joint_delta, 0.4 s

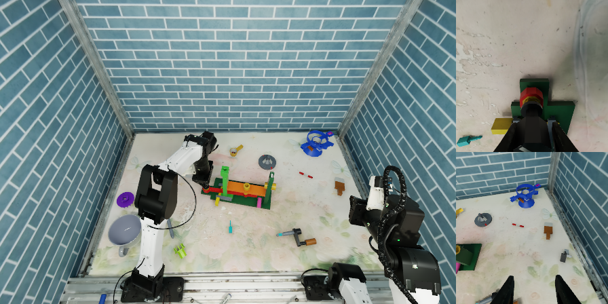R joints -8 29 54 -57 4 1, 188 -342 292, 84 -17 -52, -20 -98 1, 42. L joints -21 123 102 -68 2 -100, 390 149 79, 1 -4 -100, 98 -18 1, 37. Camera -126 62 903, 64 -1 -77, -1 -100 1

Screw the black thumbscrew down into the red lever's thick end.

R500500500500500500501 L500500505494500496484
